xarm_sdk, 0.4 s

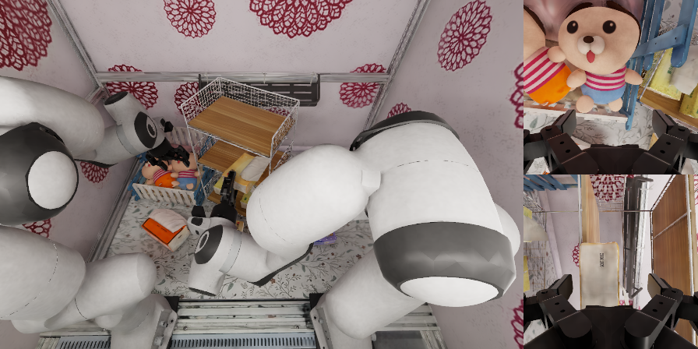R 327 30 288, 99 -15 -3, 3 -2 100, 85. L 473 264 208, 11 -22 -97, 0 -98 22, 85. Camera -140 -48 878, 65 -2 -76, -2 -100 1
right.set_servo_cartesian([326.8, 29.8, 288.2, 91.8, -0.9, 81.1])
right.set_gripper_position(847)
left.set_servo_cartesian([473.2, 264.1, 207.8, 167.1, -5.9, 1.1])
left.set_gripper_position(850)

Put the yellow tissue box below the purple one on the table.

right.set_servo_cartesian([359.0, 30.4, 279.7, 92.8, 0.3, 79.4])
right.set_gripper_position(446)
left.set_servo_cartesian([473.3, 264.0, 207.8, 167.2, -5.9, 1.0])
